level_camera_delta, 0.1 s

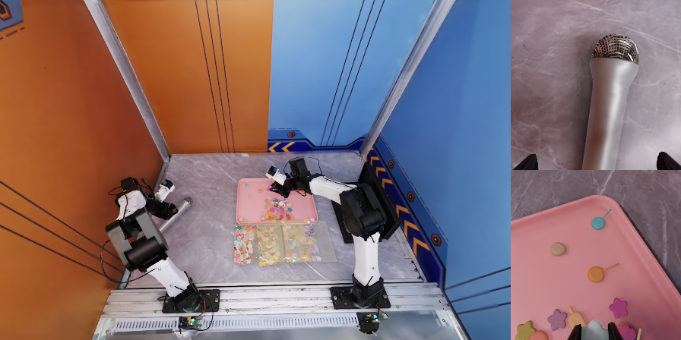R 71 814 592, -68 65 33, 42 -2 91, 17. L -396 800 478, 21 88 43, 90 -1 -43, 81. Camera 887, -1 75 66, 100 2 0

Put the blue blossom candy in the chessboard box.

R546474511507517503496 L500500500500500500501
